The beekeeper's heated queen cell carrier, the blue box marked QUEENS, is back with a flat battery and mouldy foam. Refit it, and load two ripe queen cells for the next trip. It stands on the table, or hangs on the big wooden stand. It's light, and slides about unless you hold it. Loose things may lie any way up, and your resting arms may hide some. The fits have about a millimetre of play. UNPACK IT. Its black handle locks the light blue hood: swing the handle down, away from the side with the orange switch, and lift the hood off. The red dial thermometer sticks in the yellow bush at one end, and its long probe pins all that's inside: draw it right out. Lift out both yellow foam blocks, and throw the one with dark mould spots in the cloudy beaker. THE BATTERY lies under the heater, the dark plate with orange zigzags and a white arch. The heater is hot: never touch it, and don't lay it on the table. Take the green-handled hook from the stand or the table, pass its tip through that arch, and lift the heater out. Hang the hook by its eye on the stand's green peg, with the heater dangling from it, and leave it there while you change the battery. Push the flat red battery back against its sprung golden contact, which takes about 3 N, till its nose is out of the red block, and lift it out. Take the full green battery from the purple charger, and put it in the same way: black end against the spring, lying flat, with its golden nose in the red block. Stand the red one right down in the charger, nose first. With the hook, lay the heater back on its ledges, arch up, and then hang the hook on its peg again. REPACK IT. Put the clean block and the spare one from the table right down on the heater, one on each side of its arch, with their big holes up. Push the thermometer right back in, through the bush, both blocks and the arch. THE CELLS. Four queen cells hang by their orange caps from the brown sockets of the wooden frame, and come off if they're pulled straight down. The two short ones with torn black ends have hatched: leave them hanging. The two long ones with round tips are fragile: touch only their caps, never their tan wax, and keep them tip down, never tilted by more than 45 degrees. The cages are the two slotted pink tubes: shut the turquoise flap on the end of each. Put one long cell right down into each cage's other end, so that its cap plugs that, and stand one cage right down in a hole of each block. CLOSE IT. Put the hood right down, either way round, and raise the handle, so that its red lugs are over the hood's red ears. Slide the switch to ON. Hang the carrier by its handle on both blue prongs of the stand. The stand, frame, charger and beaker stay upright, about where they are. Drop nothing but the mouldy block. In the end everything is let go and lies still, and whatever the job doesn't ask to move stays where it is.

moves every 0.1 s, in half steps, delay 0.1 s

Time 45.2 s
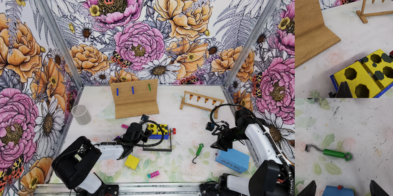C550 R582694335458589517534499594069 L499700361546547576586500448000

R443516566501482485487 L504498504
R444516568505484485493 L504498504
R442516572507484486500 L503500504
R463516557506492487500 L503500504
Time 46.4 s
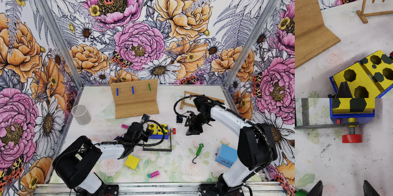C550 R554704354463593502506500600054 L500700361545547576586501449000

R480526532505500494500
R479528525505500494500
R478530522503500495500
R480530519503500495500
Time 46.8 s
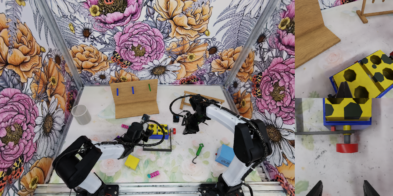C550 R551706357464593502504500600054 L500700361545547576586501449000

R483526521503500495500
R483524521504500496500
R483526521504500496500
R485526517504500496500
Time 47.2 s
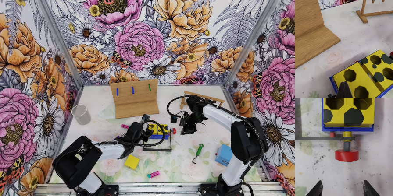C550 R548708357464593500502501600054 L500700361545547576586501449000

R489522517503502495500
R494518517504502496500
R496516518504502496500
R497518516504502496500
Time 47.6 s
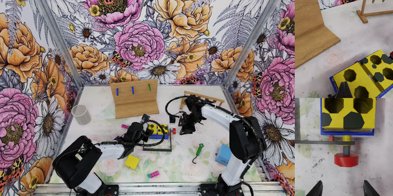C550 R547709357464593500502501600054 L500700361545547576586501449000

R497518516504502496500
R498516513504502496500
R500508509
R500504504
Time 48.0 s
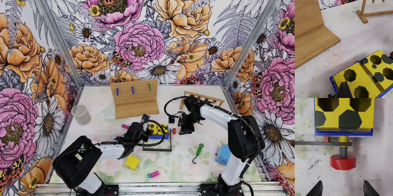C550 R546711359466594501502500600054 L500700361545547576586501449000

hold
R502504496
R500502496
R501502494
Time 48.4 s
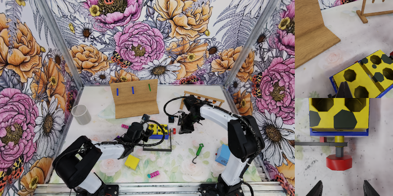C550 R546711360466594503503498600054 L500700361545547576586501449000

R501502494
R501502494
R500502496
R502502496
R502502496
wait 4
R484508501499502502500 L504508502501502498507
R470518503499506502500 L506516501
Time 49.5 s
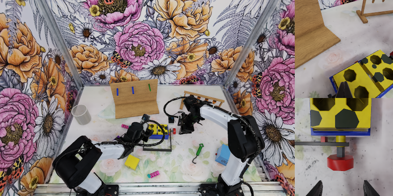C550 R546711359466594502503498600054 L500700361545547576586501449000

R462526501 L506522501
R460528500499504502500 L504524500
R470522503500502500500 L502522496
R475516506 L500526496
